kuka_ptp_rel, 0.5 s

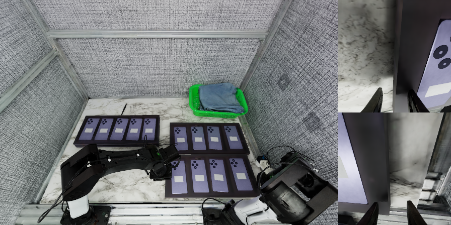R joints -56 94 53 -55 0 -58, 133 -502 41, -6 9 -99, 3 -100 -9, 39. L joints -59 112 71 -43 11 -62, 161 -31 27, -10 -19 -98, 5 -98 19, 37. Camera -47 -58 800, 64 2 -77, 3 -100 0

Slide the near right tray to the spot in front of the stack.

R: PTP_REL {A1 0.10, A2 0.13, A3 -0.03, A4 0.07, A5 0.03, A6 0.31}
R: GRIP(39.8)
L: PTP_REL {A1 -0.06, A2 0.02, A3 0.06, A4 -0.14, A5 -0.15, A6 -0.14}
L: GRIP(37.7)
